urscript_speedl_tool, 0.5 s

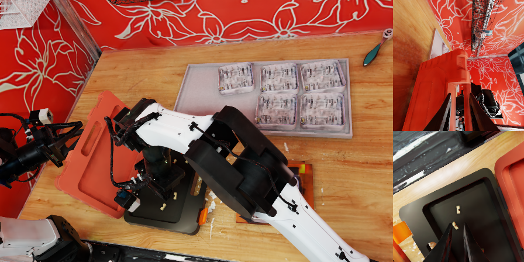R -256 652 314, -22 94 -24, -77 -2 64, 21. L -423 510 434, 83 13 54, 19 -98 -5, 32. Camera 705, -21 79 58, 97 26 0

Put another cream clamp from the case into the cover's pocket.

speedl(in_tool([0.007, 0.014, 0.012, -0.01, 0.00, -0.05]), a=5) # right
rq_move(194) # right
speedl(in_tool([0.000, 0.000, 0.000, 0.00, 0.00, 0.00]), a=5) # left
rq_move(167) # left
